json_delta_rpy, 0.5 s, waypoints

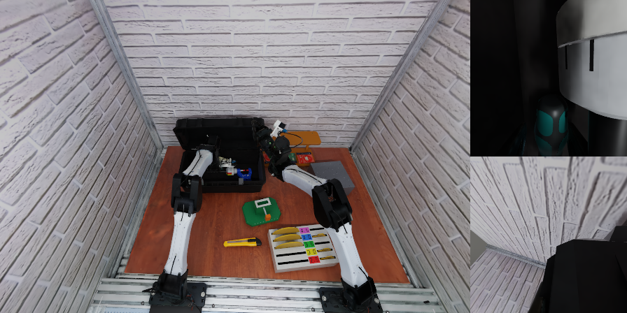R 610 28 311, 81 50 30, 33 3 -94, 7. L 578 222 27, 36 -2 -93, -93 -5 -36, 40. Camera -91 82 894, 65 3 -76, 3 -100 -2

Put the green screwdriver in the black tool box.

{"right": {"grip": 0.07}, "left": {"position": {"x": -2.6, "y": 0.8, "z": 3.5}, "rotation": {"roll": 0.4, "pitch": 0.0, "yaw": -0.1}, "grip": 0.46}}
